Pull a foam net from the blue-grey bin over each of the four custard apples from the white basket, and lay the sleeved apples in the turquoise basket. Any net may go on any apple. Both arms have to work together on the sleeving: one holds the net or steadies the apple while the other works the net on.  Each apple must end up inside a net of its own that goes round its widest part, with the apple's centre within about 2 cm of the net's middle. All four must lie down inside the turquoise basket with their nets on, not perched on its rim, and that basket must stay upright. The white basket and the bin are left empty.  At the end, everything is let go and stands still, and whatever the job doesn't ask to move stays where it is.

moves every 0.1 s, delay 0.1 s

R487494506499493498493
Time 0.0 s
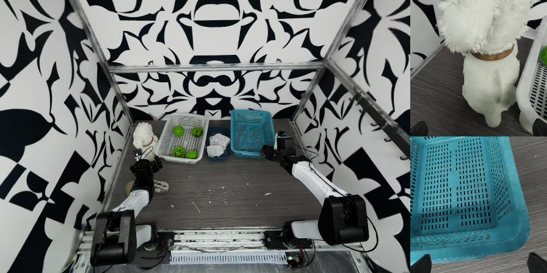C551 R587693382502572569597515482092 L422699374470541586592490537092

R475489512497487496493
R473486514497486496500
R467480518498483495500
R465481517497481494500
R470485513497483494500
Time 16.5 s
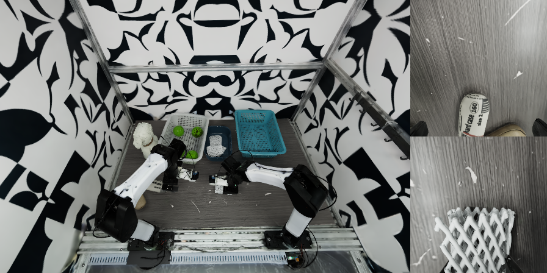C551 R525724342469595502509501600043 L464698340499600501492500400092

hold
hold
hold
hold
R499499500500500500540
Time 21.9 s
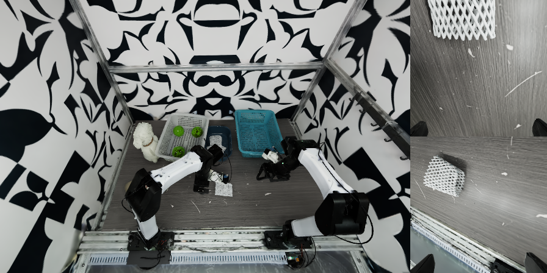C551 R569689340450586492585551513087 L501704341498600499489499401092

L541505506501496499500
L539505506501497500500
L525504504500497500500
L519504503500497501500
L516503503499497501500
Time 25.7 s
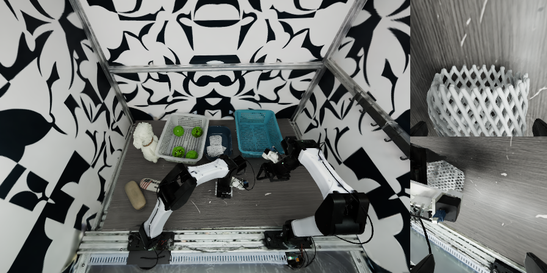C551 R569689340450586492585550513087 L523724341498600499492499400092

L498514500
L497512500
L497509500
L497507500
L496507499
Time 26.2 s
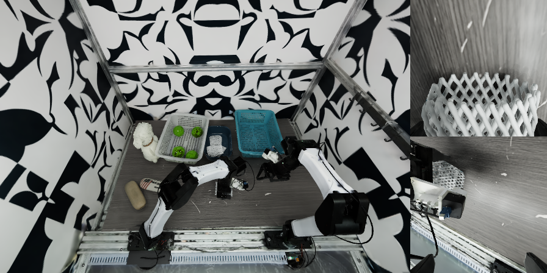C551 R569689340450586492585550513087 L523726342498600499492499400092

L496507499
L495507499
L496504500
L498502501
hold
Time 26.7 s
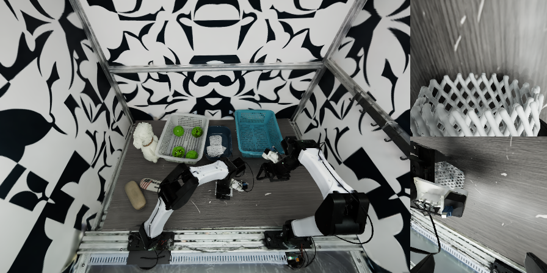C551 R569689340450586492585550513087 L523728341497600499491499400092

hold
hold
R500500500500500500460 L499500500500500500460
R500500500500500500460 L499500500499500500460
R500500500500500500460 L499499500499500500468
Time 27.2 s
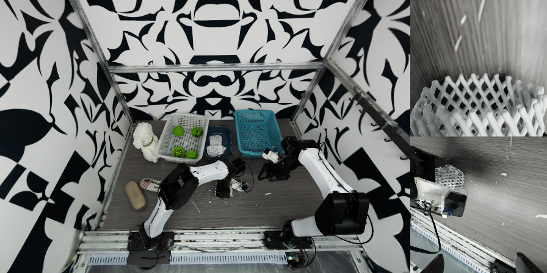C551 R569689340450586492585550513044 L522728341497600500490499401050

R500500500500500500460 L500499500500500500488
R500500500500500500461 L500499499500500500494
R500500500500500500480
hold
hold
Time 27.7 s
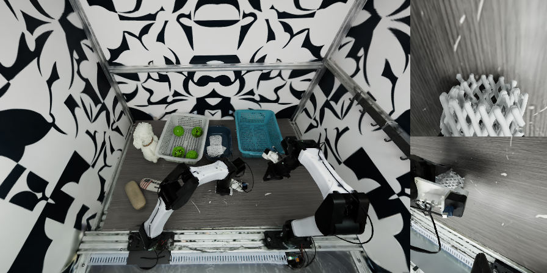C551 R569689340450586492585550513000 L522728341497600500490499401042

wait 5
L500484500
L500469500500500499500
L501465501
L506460502501499490500
L508457502501498482500
L510463500501497476500
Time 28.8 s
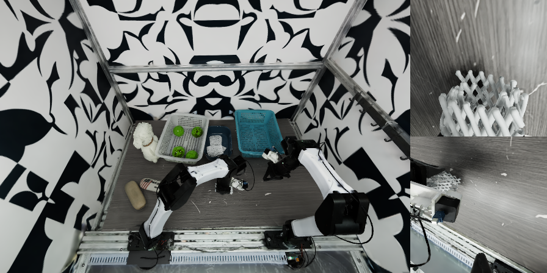C551 R569689340450586492585550513000 L522719340502600499490499400042

L512472502501496472500
L516481504501496470500
L521485506502497468500
L524482507502497467500
L527477509503496465500
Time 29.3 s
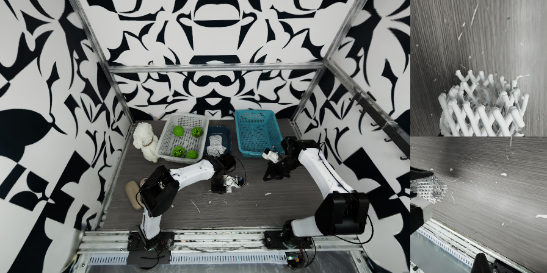C551 R569689340450586492585550513000 L521717339526597498495499400042

L529474511504496464500
L528473511504496464500
L528472511504496464500
L527471511504496464500
L527468511505496463500
